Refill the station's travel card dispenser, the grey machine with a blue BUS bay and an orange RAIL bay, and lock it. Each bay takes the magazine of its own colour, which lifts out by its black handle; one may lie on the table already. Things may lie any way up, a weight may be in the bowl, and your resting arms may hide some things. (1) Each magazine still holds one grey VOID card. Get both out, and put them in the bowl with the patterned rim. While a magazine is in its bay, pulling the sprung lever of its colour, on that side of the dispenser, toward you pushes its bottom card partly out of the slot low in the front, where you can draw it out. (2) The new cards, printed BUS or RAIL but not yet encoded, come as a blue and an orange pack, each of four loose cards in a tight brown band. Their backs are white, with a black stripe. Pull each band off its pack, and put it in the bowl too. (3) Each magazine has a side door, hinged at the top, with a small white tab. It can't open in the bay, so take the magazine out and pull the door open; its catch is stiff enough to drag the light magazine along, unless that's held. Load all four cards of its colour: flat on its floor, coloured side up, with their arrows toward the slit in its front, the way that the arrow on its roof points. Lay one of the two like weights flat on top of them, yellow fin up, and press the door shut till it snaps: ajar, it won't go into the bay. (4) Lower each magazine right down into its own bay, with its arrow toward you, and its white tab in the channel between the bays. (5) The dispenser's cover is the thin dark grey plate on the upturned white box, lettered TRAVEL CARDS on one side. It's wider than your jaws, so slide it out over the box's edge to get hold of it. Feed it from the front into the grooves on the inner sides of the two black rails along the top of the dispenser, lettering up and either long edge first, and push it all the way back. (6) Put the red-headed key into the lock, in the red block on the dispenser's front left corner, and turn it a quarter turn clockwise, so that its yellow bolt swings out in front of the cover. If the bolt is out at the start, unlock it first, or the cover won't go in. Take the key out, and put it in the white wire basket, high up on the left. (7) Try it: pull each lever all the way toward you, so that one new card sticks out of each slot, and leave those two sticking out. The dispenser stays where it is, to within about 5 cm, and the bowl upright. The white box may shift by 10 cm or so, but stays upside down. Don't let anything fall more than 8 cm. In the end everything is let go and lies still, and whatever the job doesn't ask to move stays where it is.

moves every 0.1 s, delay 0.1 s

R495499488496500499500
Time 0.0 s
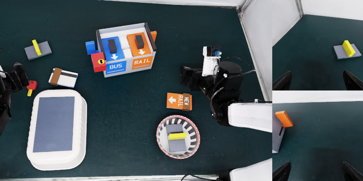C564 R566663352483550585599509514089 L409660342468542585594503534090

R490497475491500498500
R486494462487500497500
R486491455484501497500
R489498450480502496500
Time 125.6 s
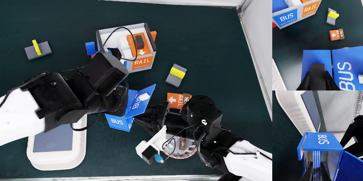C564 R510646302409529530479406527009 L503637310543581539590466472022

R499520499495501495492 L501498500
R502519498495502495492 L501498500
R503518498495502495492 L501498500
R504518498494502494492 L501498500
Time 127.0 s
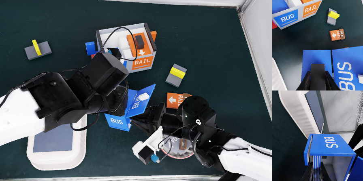C564 R509650301410532529477408530009 L503637310543581540590467472022

R503506500 L502498500
R503505500 L502498500
R502504501 L502498500
R502502501 L502498500
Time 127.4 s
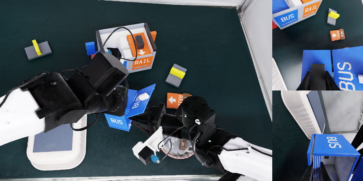C564 R509651301410533528476408531009 L503637310543581540590467472022

R502502501 L501498500
R502501501 L501498500
R502501501 L501498500
L501498500
L501498500
L501498500
R501501501501501500526
R501501501500501499526
R500500501501501500520
R499495503 L494506497498499503490
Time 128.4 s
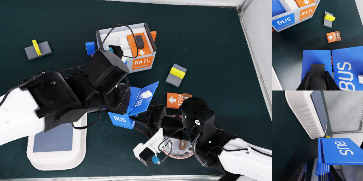C564 R510652300411535528475409532034 L505636311546579540588463470022

R499495503 L493506498498499503490
R499495503 L493506498498499503490
R510492500 L494506497499499503490
R520488497 L494506497499499503490
R530485492 L494506497499499503490
R534485487 L493506498499500504490
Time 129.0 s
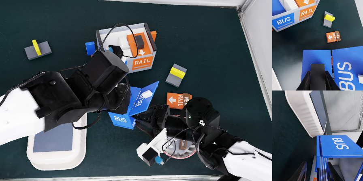C564 R515649301411533532477408530034 L505635311546579540588463471022

R539489481497498499500 L494506498499500504490
R544492476495496498500 L494506497499500504490
R541504487485498502500 L495505497499500503490
R535510499477498507500 L496504498
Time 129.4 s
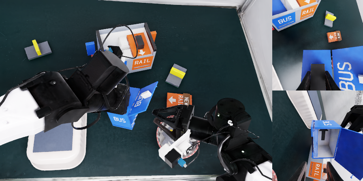C564 R530644300413532538479407530034 L504636310545580540589464472022

R527513511472499512500 L497503499
R523507518474501516500 L498502499
R523498526478503518500 L499502499
R525494533479505518500
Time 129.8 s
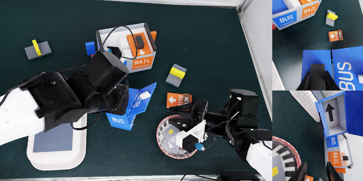C564 R541653306413537532491424564034 L503637310544581540589465472022

R527494540480507518500
R528497541479508518500
R525500536479509517500
R523500533480509517500
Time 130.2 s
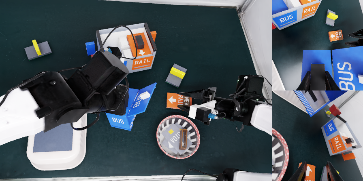C564 R551656322412533533510443582034 L503637310544581540589465472022

R522502532479510517500
R524505535478511518500
R525509537477513518500
R525512537478513518500
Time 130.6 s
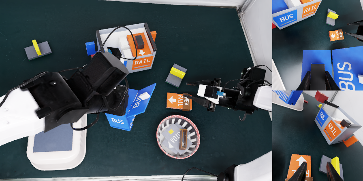C564 R557661331412531536524464590034 L503637310544581539590465472022

R525516538479513518500
R527520540479514518500
R524517534483512516500
R519512527487510513500
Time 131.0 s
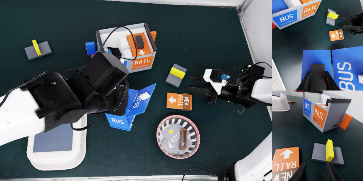C564 R564671342414529542542494591034 L503637310544581539590465472022

R512502518493506510500
R508496512498503507500
R505493508501501505500
R504493506502501504500
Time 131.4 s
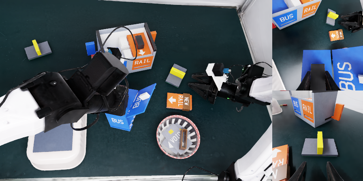C564 R566673345414528543545500589034 L503637310544581539590465472022

R504494505502500504500
R504494504502500504500
R503496503502500503500
R501497501
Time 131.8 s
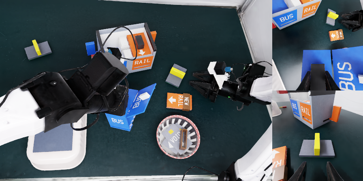C564 R567672346414526544546500589034 L503637310544581539590465472022

hold
hold
hold
hold
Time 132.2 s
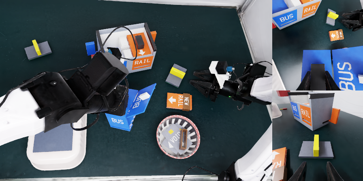C564 R567671346414524544546500589034 L503637310544581539590465472022

hold
R492503503
R485504506
R486505505
R484506507
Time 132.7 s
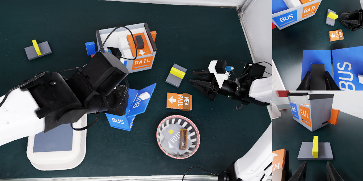C564 R564671347413523544545500589034 L503637310544581540589465472022

R487505509
R488506509
R489506507499501497500
R492506507499502497500
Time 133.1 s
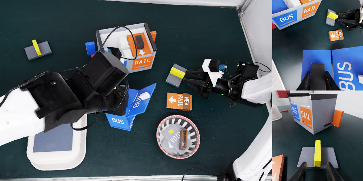C564 R560672349412522543544501590034 L503637310544581540589465472022

R493506507499502497500
R492507507499502497500
R491507506499502497500
R492506505500502497500
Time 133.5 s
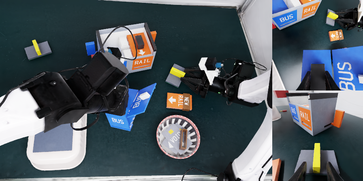C564 R558672350412522543544501590034 L503637310544581540589465472022

R495505504500502497500
R498505503500502497500
R499505502500502497500
R499505502500502497500
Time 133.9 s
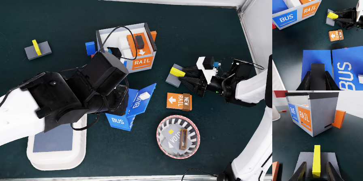C564 R557672351412522543544501590034 L503637310544581540589465472022

R499505502500502497500
R499505501499502498500
R499503500499501498466
R500502500500501499466
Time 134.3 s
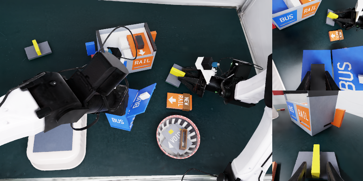C564 R557674351414524544546500589014 L503637310544581540589465472022

R500500500500500499486
R500500500500500500489
R500500500500500500489
R500500500500500500489
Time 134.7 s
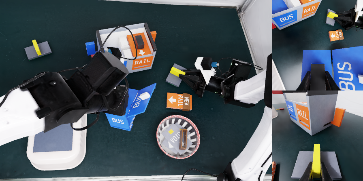C564 R557674351414524544546500589012 L503637310544581540589465472022

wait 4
R499487499
R499474499
R492464489498497498490
R484455480498494497490
R477456470498491496490
R473464462496489495490
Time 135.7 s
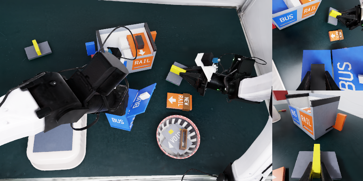C564 R553663348414529541543500590012 L503637310544581540589465472022

R474473458493489495490
R476476457493489495490
R475472451493488495490
R473467445493487494490
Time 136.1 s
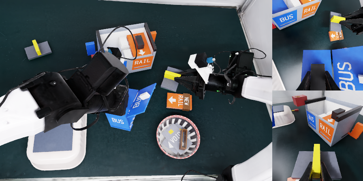C564 R546656336413538530533503594012 L503637310544581540589465472022

R473466445495487495490
R475468447495488496490
R475471448496489496490
R474471448496489496490
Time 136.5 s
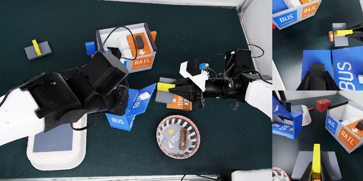C564 R538647321413546517521504598012 L503637310544581540589465472022

R470470447497490496490
R469469448498491497490
R473475457497494498490
R479479468496497499490
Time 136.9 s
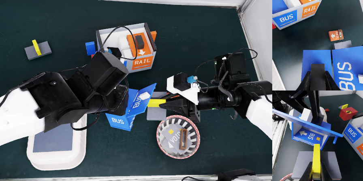C564 R528639304414551506507501600012 L503637310544581540589465472022

R489487484496500500490
R496492493497502501490
R500493498
R500491498
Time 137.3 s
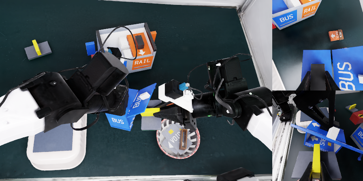C564 R525638300416554504508505600012 L503637310544581540589465472022

R499489498501500503490
R499489498502499503490
R498490499501499503490
R498491499501499503490
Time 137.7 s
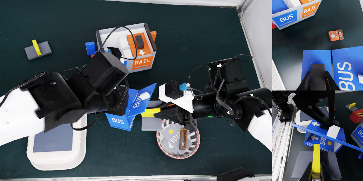C564 R526638300416554505508505600012 L503637310544581540589465472022

R498492500
R498492500501499503490
R498494500
R498495501
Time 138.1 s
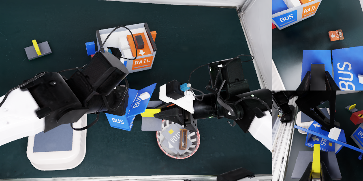C564 R525637300415552504508505600012 L503637310544581540589465472022

R499496501
R500497502
R500499501
hold
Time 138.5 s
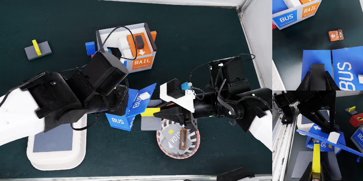C564 R525635300414551504507505600012 L503637310544581540589465472022

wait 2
R493505504499501500490
R487507507498501501490
R488508507
R489511508
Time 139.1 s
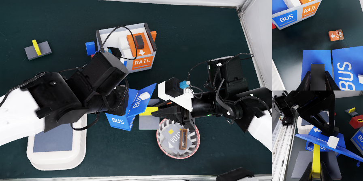C564 R522635300413550503507506600012 L503637310544581540589465472022

R490514507
R494515508495503499490
R498515511491505499490
R501513510492505499490
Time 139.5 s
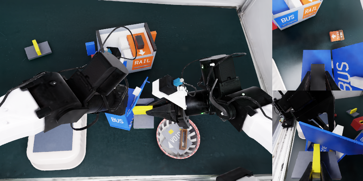C564 R520637301413549501508511599012 L503637310543581540590466472022

R502510510491506499490
R503507511490508500490
R503506510491507500490
R502506511490509500490
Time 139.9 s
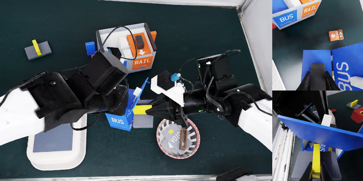C564 R521640303414550501514522597012 L503637310544581539589465472022

R501505511489511500490
R501504510491509500490
R501505509494506500490
R502505507497504499490
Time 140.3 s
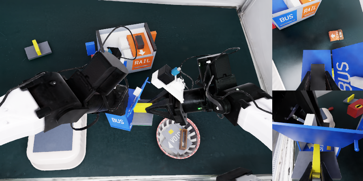C564 R521640304413550502520531593012 L503637310544581539589465472022

R501505506499503499490
R501503506
R501503506
R501504505
